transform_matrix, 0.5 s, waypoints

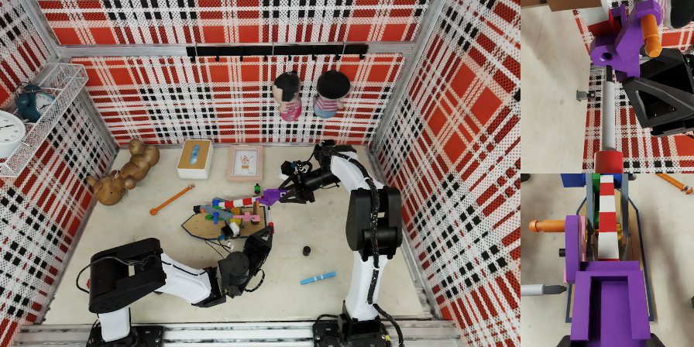R 373 -137 169, -5 83 -56, 100 5 -1, 40. L 253 -90 151, 85 -51 -9, 1 -17 99, 15. Camera -133 -64 879, 64 0 -77, -1 -100 -1
right matrix: -0.019 0.999 -0.046 0.373 0.556 0.049 0.830 -0.137 0.831 -0.009 -0.557 0.169; gripper: 0.040
left matrix: 0.522 0.010 0.853 0.253 0.842 -0.165 -0.514 -0.090 0.136 0.986 -0.094 0.151; gripper: 0.015

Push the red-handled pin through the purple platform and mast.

right matrix: -0.031 0.998 -0.047 0.372 0.562 0.056 0.825 -0.133 0.826 -0.001 -0.563 0.170; gripper: 0.000
left matrix: 0.522 0.009 0.853 0.253 0.842 -0.165 -0.514 -0.090 0.136 0.986 -0.094 0.151; gripper: 0.000
